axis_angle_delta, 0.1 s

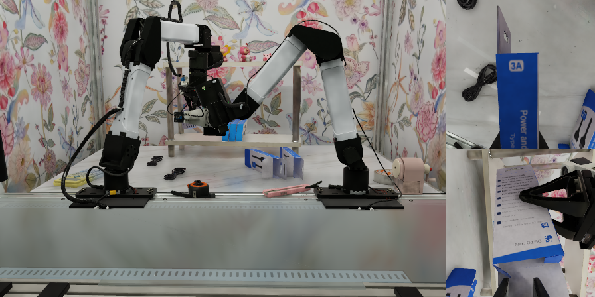R 221 70 184, 98 15 -11, 12 -3 99, 20. L 312 128 186, 8 7 -99, 56 -83 -1, 21. Camera -1071 -17 333, 98 4 -19, 4 -100 -1

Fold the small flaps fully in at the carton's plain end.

right position: -1.9 -0.5 0.4; rotation: 0.97 0.26 -0.05 27.7; gripper: 0.0
left position: 0.3 0.3 0.1; rotation: -0.03 -0.18 0.98 1.9; gripper: 2.0
